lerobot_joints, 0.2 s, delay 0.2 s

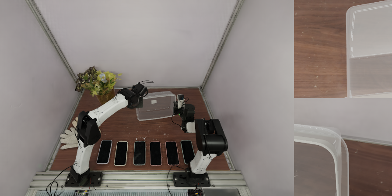R joints -1 99 37 49 -15 -3, 461 -267 141, 94 24 -24, 25 -97 -1, 9. L joints -41 123 117 -60 -19 -37, 425 20 169, 50 1 -86, 0 -100 -1, 9. Camera -132 -70 871, 66 1 -75, 0 -100 -2
{"right_j1.pos": -1.1, "right_j2.pos": 99.4, "right_j3.pos": 36.5, "right_j4.pos": 49.0, "right_j5.pos": -14.6, "right_j6.pos": -2.5, "right_grip.pos": 9, "left_j1.pos": -41.0, "left_j2.pos": 123.2, "left_j3.pos": 117.2, "left_j4.pos": -60.2, "left_j5.pos": -19.4, "left_j6.pos": -36.8, "left_grip.pos": 9}

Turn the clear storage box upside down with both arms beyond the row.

{"right_j1.pos": -1.0, "right_j2.pos": 99.3, "right_j3.pos": 36.5, "right_j4.pos": 47.2, "right_j5.pos": -15.0, "right_j6.pos": -1.5, "right_grip.pos": 36, "left_j1.pos": -40.6, "left_j2.pos": 123.5, "left_j3.pos": 117.5, "left_j4.pos": -61.9, "left_j5.pos": -17.2, "left_j6.pos": -39.1, "left_grip.pos": 0}
